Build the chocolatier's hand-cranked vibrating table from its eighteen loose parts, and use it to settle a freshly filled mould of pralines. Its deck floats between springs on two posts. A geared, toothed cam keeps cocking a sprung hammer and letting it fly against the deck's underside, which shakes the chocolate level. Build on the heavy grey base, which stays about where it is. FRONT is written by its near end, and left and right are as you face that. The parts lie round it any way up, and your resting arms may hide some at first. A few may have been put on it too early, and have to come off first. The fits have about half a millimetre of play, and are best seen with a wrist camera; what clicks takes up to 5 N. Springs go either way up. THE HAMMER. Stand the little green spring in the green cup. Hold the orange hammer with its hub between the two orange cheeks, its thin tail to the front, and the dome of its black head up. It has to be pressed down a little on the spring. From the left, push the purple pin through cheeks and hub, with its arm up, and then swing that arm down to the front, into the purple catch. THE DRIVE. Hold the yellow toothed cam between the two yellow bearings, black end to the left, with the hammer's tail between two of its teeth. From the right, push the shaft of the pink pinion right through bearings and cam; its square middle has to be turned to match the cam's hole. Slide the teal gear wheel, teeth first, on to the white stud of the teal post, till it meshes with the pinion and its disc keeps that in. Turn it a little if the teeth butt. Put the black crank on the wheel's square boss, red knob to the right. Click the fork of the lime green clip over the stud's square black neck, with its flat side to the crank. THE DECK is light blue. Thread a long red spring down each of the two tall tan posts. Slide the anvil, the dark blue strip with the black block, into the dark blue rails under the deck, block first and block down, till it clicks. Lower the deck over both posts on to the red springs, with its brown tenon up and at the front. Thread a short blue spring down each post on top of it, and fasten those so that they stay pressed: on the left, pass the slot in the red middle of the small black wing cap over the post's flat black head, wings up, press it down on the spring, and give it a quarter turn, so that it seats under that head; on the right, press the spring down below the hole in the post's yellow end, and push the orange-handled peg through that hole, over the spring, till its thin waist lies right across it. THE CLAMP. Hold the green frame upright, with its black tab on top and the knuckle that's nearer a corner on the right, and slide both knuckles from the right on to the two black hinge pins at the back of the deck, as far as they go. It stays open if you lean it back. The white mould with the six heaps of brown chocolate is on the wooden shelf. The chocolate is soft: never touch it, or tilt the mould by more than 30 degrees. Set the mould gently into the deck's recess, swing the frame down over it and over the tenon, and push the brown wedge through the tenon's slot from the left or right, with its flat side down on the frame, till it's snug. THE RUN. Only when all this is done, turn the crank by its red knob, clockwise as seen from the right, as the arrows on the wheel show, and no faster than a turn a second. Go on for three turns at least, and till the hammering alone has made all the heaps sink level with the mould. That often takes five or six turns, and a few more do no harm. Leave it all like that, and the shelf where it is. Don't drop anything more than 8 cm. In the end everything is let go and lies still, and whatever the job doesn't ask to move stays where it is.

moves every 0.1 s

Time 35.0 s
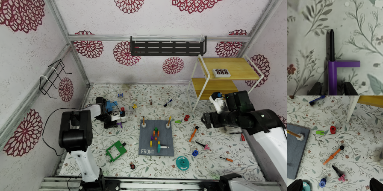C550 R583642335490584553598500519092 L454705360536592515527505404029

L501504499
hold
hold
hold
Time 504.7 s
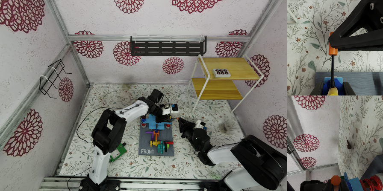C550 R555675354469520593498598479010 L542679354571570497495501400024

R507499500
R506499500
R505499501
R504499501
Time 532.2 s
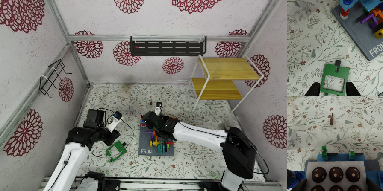C550 R519674355497566575600509497078 L465662325533584543578501437033

R506517503501502495490
R505515504501502495490
R504512504501502495490
R504511504501502495490
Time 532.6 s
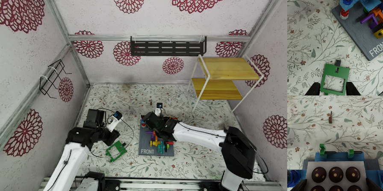C550 R520675355497567574600508497078 L465662325533584543578501437033

R504511504501502495490
R504510504501502495490
R503508504501502496490
R502503503
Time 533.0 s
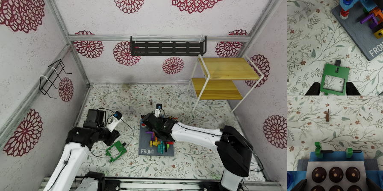C550 R521679355501567574600504495078 L465662325533584543578501437033

R501499502
R500497502
R499498501
R499498501
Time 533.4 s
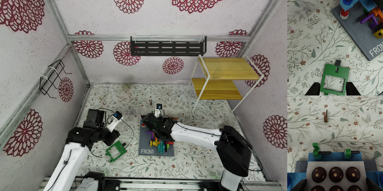C550 R521679355502566575600503494078 L465662325533584543578501437033

R498498501
R499498501
R498498501
R498498501
R498498501
R499499500
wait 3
R500502500
R500503500
R500504500
R500505499
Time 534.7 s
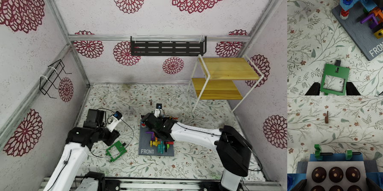C550 R520678356502566575600504494078 L465662325533584543578501437033

R500505499
R500506499500500501490
R501507499
R501508498
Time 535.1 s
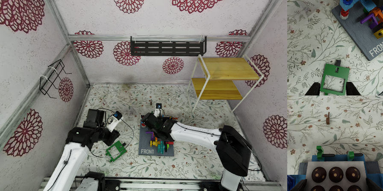C550 R520678356500565576600506495078 L465662325533584543578501437033

R504510499
R506512499
R508512500
R508512500
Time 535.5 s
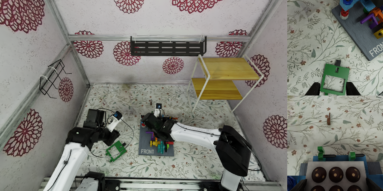C550 R519678356500565576600507495078 L465662325533584543578501437033

R507511500499500498490
R506511499
R505512497501500496490
R504513495502500495490
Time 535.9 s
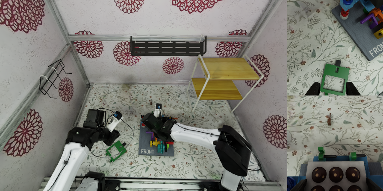C550 R519679357500564577600507495078 L465662325533584543578501437033

R505513495503500494490
R505512495504500493490
R505510496503500495490
R505509497501500496490
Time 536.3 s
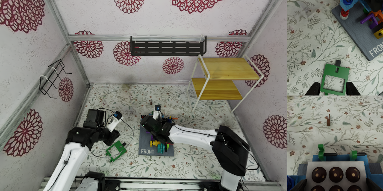C550 R519680356502561579600504495078 L465662325533584543578501437033

R506508497500500496490
R506508497500500496490
R506508497500500496490
R506508497499500497490
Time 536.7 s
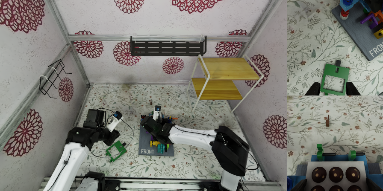C550 R519680356503560580600503495078 L465662326533584543578501437033

R505507498
R504506498
R504506498498500497490
R504506498498500498490
R504506498
R504505498
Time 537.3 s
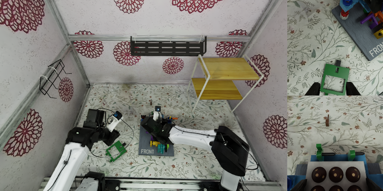C550 R520680356503560580600503494078 L465662326533584543578501437033

R503505498
R503504498
R503504498
R503504498
R503504499
R502503499
R501503498
R501502498
R501502499
R502502499
R501502499
R500502499
R500502499
R503498499497500496490
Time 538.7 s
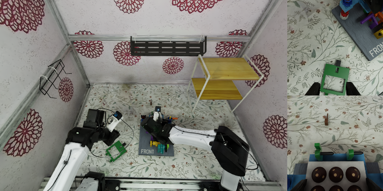C550 R520681356504561579600501494078 L465662326533584543578501437033

R505494500494500492490
R502492501495500494490
R501493500497500495490
R500495500
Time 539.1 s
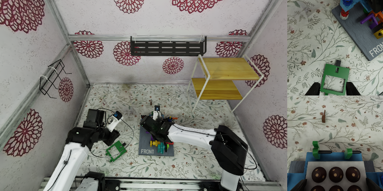C550 R521681355507563577600496494078 L465662326533584543578501437033

R500495500
R500495501
R500495501
R499495500
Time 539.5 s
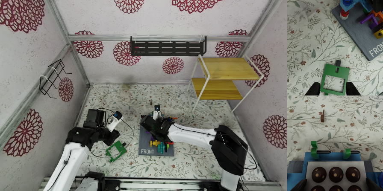C550 R522680355508564576600494494078 L465662326533584543578501437033

R498496501
R498496501
R497496502
R497496502
R497497502
R497497502
R497497502
R497497502
R497497502
R497497502
R497497502
R498498501
